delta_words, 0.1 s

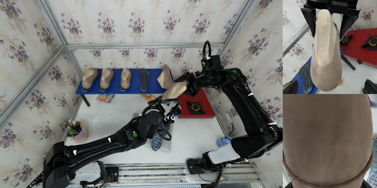R 219 458 443, -59 70 41, 56 72 -42, 77. L 126 469 325, 54 14 83, 61 61 -50, 94. Camera 789, 1 76 65, 100 -1 0

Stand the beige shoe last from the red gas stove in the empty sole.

R right 1 down 3 away 1 tipaway 0 close 41 L right 18 up 6 away 31 tipaway 1 tipright 2 open 1
